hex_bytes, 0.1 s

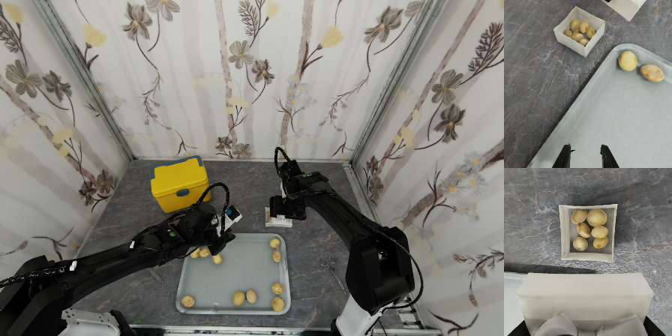R 113 673 398, -17 97 19, 99 17 0, 72. L -68 683 326, 58 72 38, 55 0 -84, 23. Camera 803, 1 73 68, 100 -1 0

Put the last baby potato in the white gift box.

83A80C846800800800452800800800800800800C2E
